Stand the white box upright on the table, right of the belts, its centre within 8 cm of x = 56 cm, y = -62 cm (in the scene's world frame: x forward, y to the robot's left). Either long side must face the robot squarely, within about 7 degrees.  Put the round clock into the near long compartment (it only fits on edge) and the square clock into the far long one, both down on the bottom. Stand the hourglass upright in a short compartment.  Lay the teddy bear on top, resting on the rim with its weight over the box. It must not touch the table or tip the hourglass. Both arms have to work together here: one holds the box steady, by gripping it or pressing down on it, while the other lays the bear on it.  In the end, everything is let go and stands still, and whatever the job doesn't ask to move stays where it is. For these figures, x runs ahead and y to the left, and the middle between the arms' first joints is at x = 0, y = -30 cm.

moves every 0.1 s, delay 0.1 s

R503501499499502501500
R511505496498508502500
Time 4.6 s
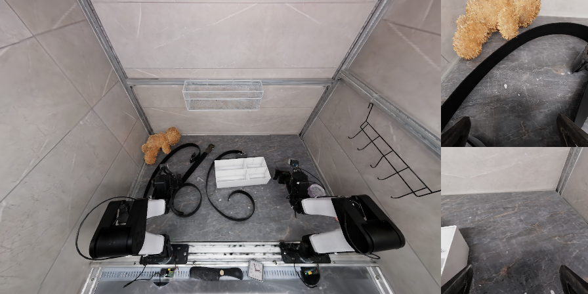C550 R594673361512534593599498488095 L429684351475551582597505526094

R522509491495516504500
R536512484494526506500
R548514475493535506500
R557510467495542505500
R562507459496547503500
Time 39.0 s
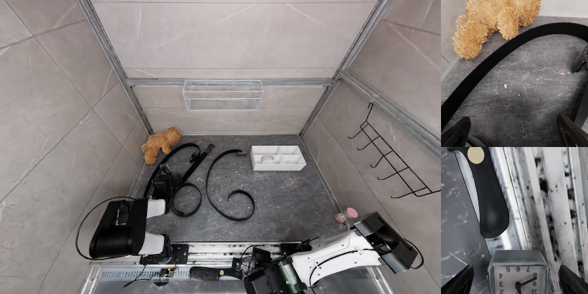C550 R536694250476597508524498597093 L429684351475551582597505526094

R497505501
R497503501
R497501501
R498500501
hold
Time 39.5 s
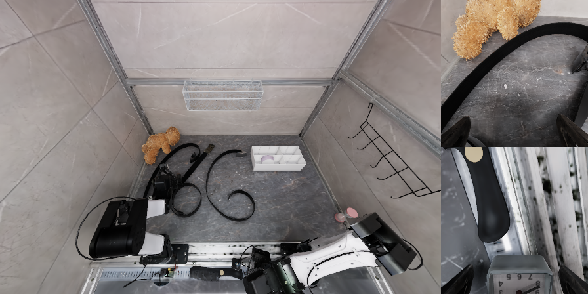C550 R535696250475597507524499597093 L429684351475551582597505526094

hold
hold
hold
hold
hold
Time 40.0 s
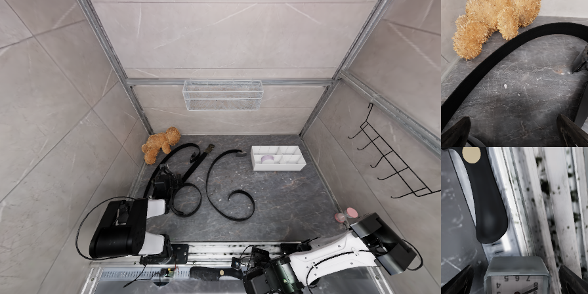C550 R535696250475597508524498597093 L429684351475551582597505526094

hold
R500500499499500500460
R500500499499500500460
R500500499499501500469
R500500499499500501485
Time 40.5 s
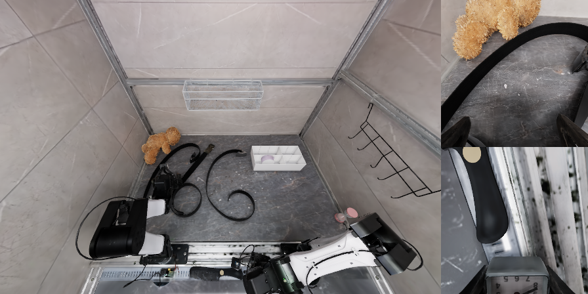C550 R535696250476597507523499597060 L429684351475551582597505526094

R500500499499500501486
R500500499499500501486
R500482500
R500465500
R499448500
R497439500
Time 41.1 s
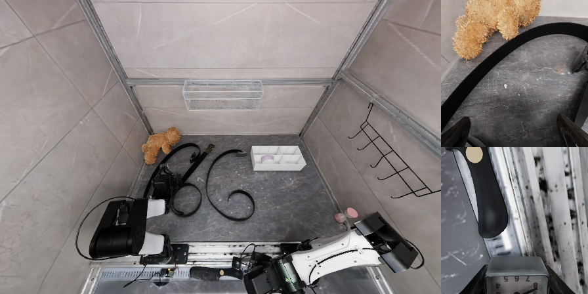C550 R535691250475597506523500597060 L429684351475551582597505526094

R502439501
R509444504502500496490
R512463505503500495490
R512479505503500495490
R512493505503500495490
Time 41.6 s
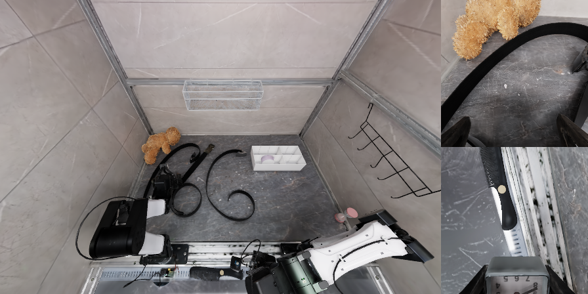C550 R532671249472596505523502597060 L429684351475551582597505526094

R509495504502500497490
R504493502
R501493502
R500492501
R498493501
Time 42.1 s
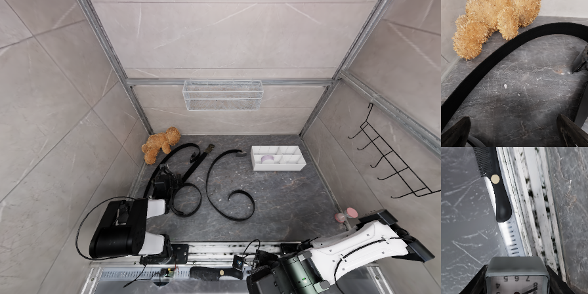C550 R535671250477597506524499597060 L429684351475551582597505526094

R499495501
R499498501
hold
hold
R497499502
R492497505501503501490
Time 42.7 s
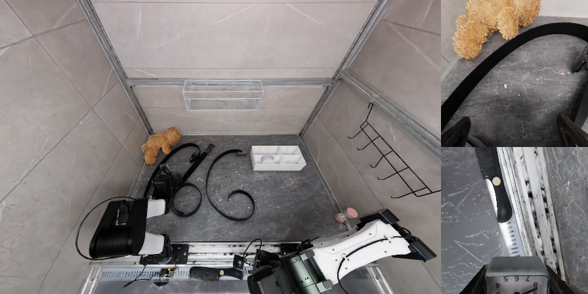C550 R535670250476597506524500597060 L429684351475551582597505526094

R485494511500505501490
R477491519500509500490
R470491528500512499490
R466491536500513498490
R463490546500515498490
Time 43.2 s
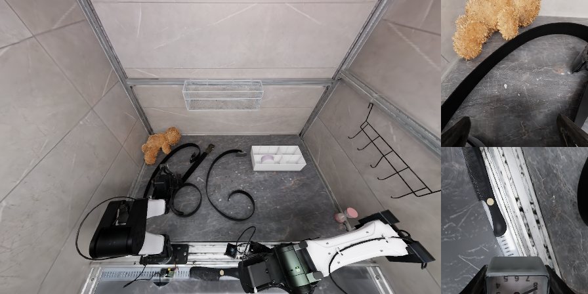C550 R526665257474596509535501594060 L429684351475551582597505526094

R462490557500516498490
R462491568499517498490
R466493579499519498490
R472496590498520498490
R482499599498520498490
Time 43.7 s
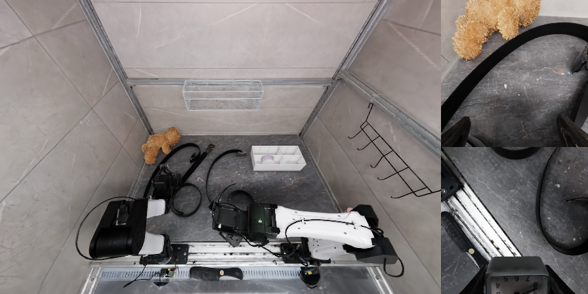C550 R510658286476595518560500580060 L429684351475551582597505526094

R493503608498520498490
R506507614497520498490
R520511617497521499490
R535515616497520499490
R550518612497520499490
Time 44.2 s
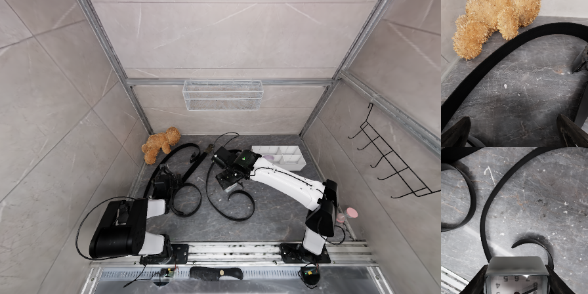C550 R511656336483595527585500553060 L429684351475551582597505526094

R561521606497519500490
R571524597497518500490
R578527586496517500490
R581528574496515500490
R580529561496514501490
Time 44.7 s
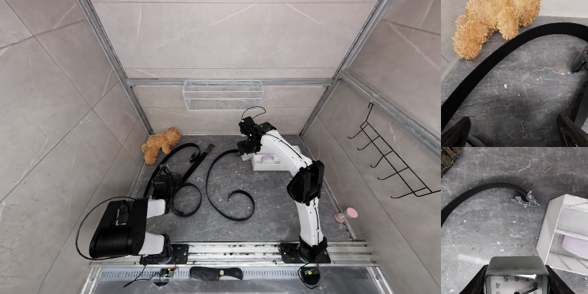C550 R541660381494594534597498522060 L429684351475551582597505526094

R576529548496512501490
R567528536496510501490
R554525526497507502490
R539523517497504502490
R521520510497501502490
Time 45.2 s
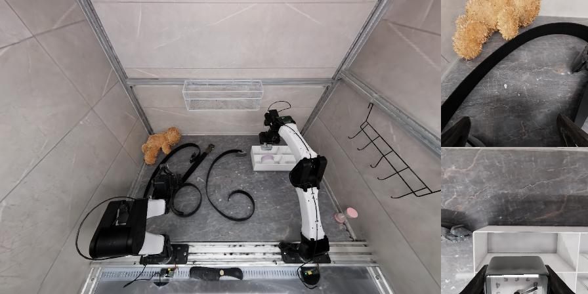C550 R574665400502594534600497502060 L429684351475551582597505526094

R506517506497499503490
R497516503497498503490
R493516501497498503490
R493516501497498503490
R493516501497498503490
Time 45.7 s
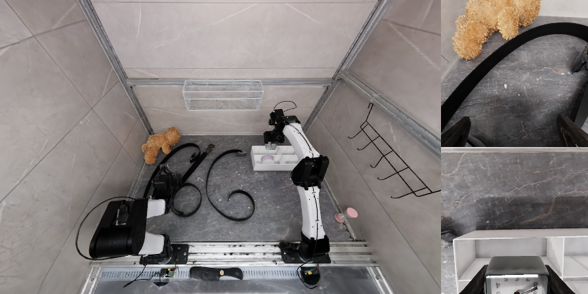C550 R579666402503594534600497500060 L429684351475551582597505526094

R493516501497498503490
R494515501497499502490
R496511501
R498504501
R498498501
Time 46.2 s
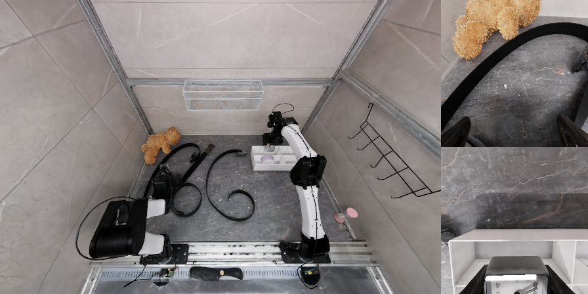C550 R578671402501595531600499501060 L429684351475551582597505526094

R499495501
R499496501
R499496501
R499496501
R499496501
R500496501
R500496501
R500496501
R500497501
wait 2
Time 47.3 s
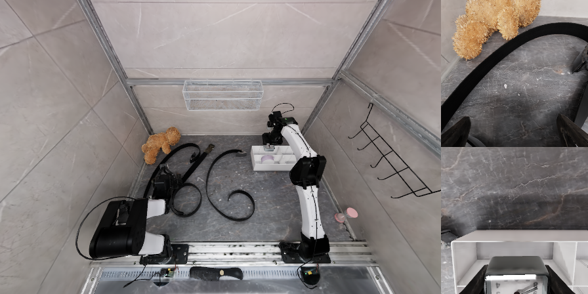C550 R578670402500595531600499501060 L429684351475551582597505526094

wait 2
R499511499497500500490
R498523499495500500490
R498535499494500500490
R499548498492500500490
R499554498492500500490
R500552498492500500490
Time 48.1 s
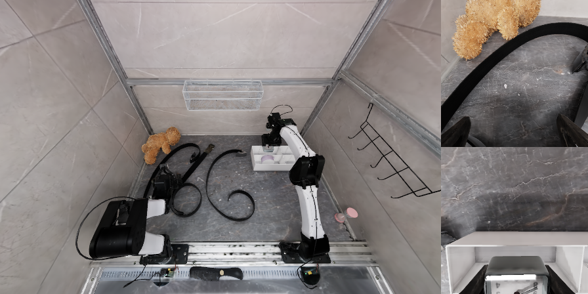C550 R577675403500595530600499501060 L429684351475551582597505526094

R500546498494500500490
R500534499496500500490
R500530498496500500490
R500526499496500501490
R500528497496500501490
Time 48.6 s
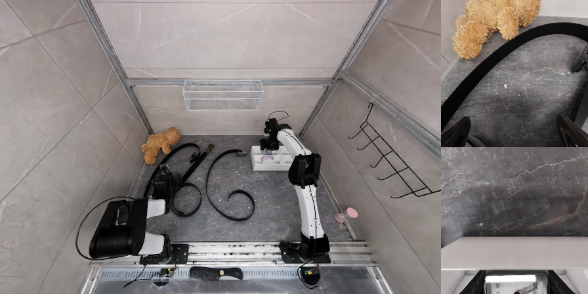C550 R577684403501596527600499502060 L429684351475551582597505526094

R500531495494500500490
R501531494494500500490
R501529495494500500490
R501527495495500500490
R501527494495500500490
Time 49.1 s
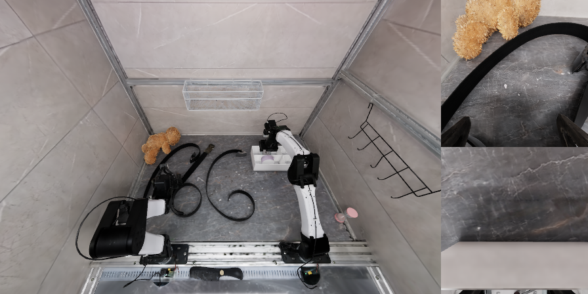C550 R577688403500597526600499502060 L429684351475551582597505526094

R501525493495500500490
R501522493495500500490
R501519494495500500490
R501518494495500500490
R501518494495500500490
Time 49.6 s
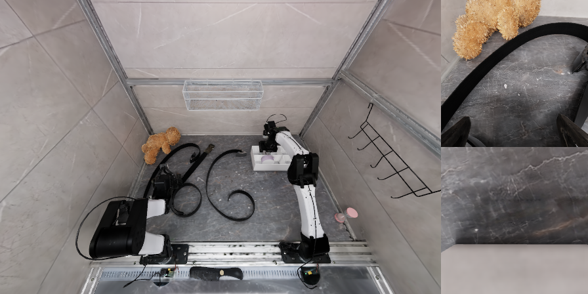C550 R577690403500597526600499502060 L429684351475551582597505526094

R501516494495500500490
R501511495497500500490
R501505496
R501501497
R501497500
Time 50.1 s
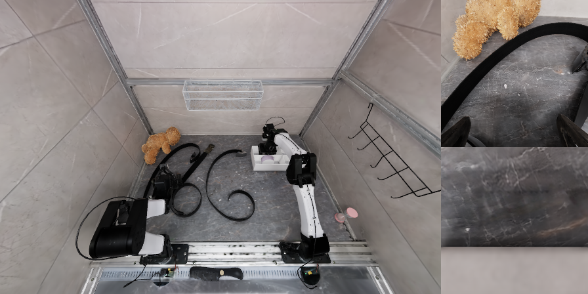C550 R577695402500598521600499502060 L429684351475551582597505526094

R501496501
R501496501
R501496501
R500496501
R500496501
R500497501
R500497501
R500497500
R500497500
R500497501
R500497501
R500497501
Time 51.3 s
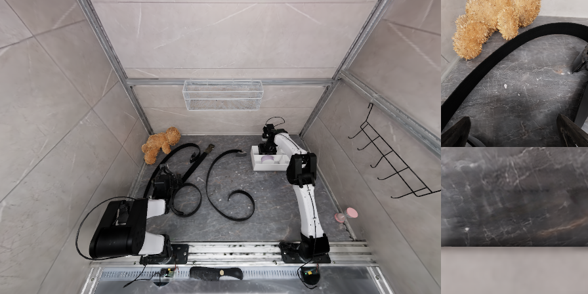C550 R577696402500598521600499502060 L429684351475551582597505526094

R500497500
R500497500
R500497500
R500497500500500500517
R500497500500500500517
R500497501500500500514
R500497500
R500497501
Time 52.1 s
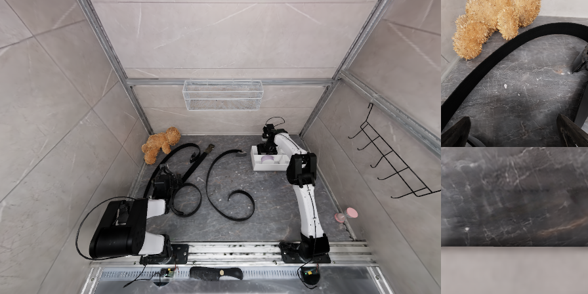C550 R577696401500598521600499502075 L429684351475551582597505526094

R500498501
R500474501502500500500
R500453501503500500500
R504440494505502499500
R509437487506505499500
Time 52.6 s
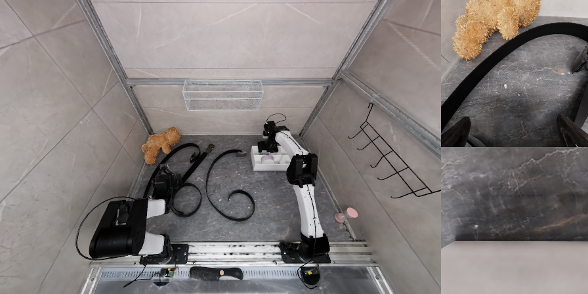C550 R577687403500597525600500502075 L429684351475551582597505526094

R518460470504508497500
R524481463503512496500
R529498462503514494500
R525503482505512495500
R527502487508513494500
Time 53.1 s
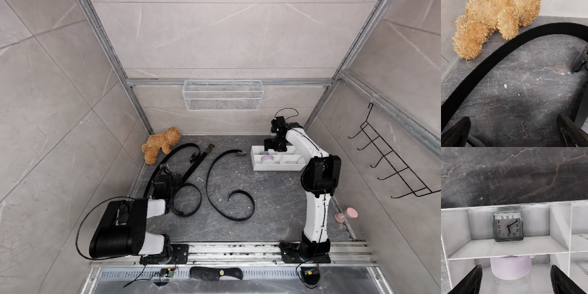C550 R581670388503596528600498494075 L429684351475551582597505526094

R528500485509514494500
R532499474509516493500
R527496483509513494500
R528496485510514494500
R529500482509514494500
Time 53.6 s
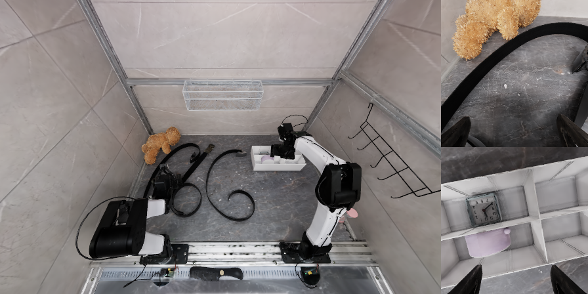C550 R589668378512593534598495480075 L429684351475551582597505526094

R533505472507516493500
R528503479506513494500
R528501481508514494500
R529502479509515494500
R533506469508516493500
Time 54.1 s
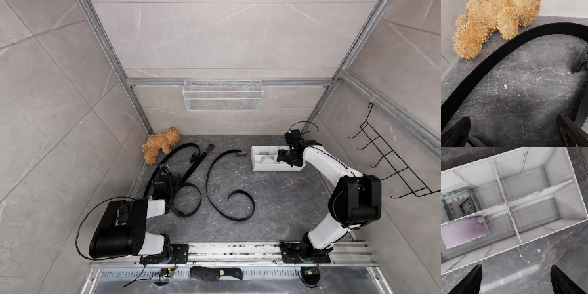C550 R598667367521590538594493466075 L429684351475551582597505526094

R528504478506514494500
R528502479507514493500
R529503478507514493500
R533506467507516492500
R529504475506514493500
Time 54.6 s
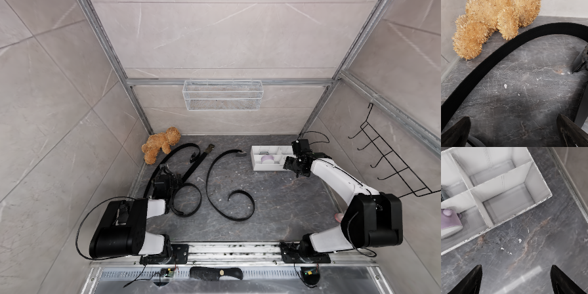C550 R606667355530586540588492453075 L429684351475551582597505526094

R529502476507514493500
R530503475507515493500
R533506466506516493500
R528504474505514493500
R527503475505514493500
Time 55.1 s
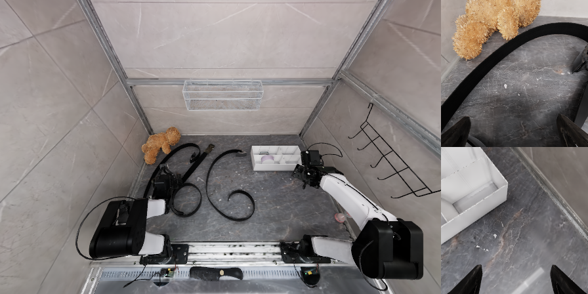C550 R615667342540582541579492439075 L429684351475551582597505526094

R529505473505514493500
R533506464505516493500
R528505472504513493500
R526504473504513493500
R527506471504514493500
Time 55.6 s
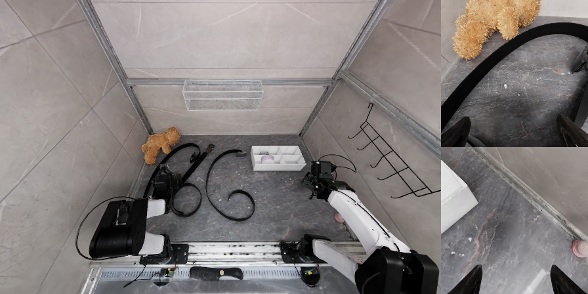C550 R624666331549577541569493428075 L429684351475551582597505526094

R532508463505516493500
R526506471504513493500
R526506473504513493500
R527508472503513493500
R530510465503515493500
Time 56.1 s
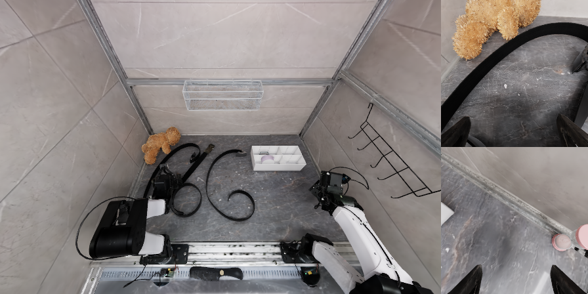C550 R632667319559572538557497418075 L429684351475551582597505526094

R525508472502511493500
R521506478502509494500
R519507481501507495500
R517508482500507495500
R514509486500505496500
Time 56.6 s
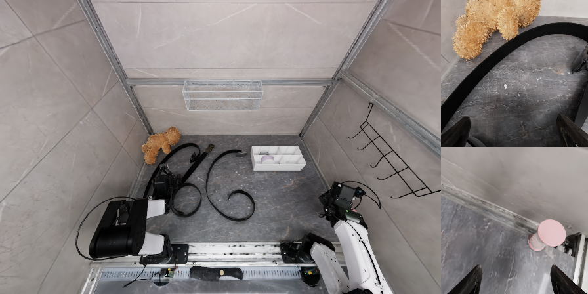C550 R641668307568567532543499410075 L429684351475551582597505526094

R511508490500503497500
R510508492500503498500
R509507493500503498500
R508508494
R508508494500502498500
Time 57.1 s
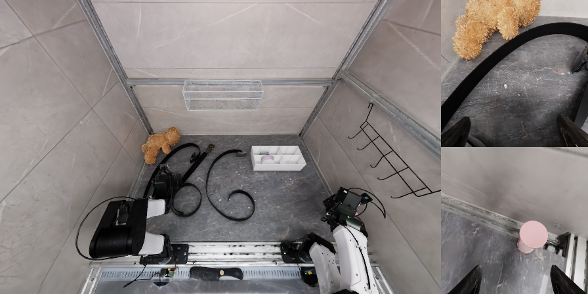C550 R644669303571564529538500408075 L429684351475551582597505526094

R508508494500502498500
R506507496
R505507499
R504507501
R504507501
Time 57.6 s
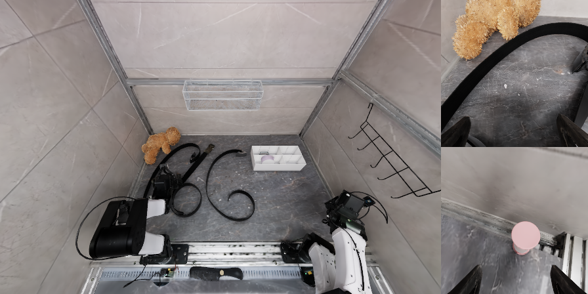C550 R645669301572563529537500407075 L429684351475551582597505526094

R504507500
R503507500
R503505500
R502502500
R502501500
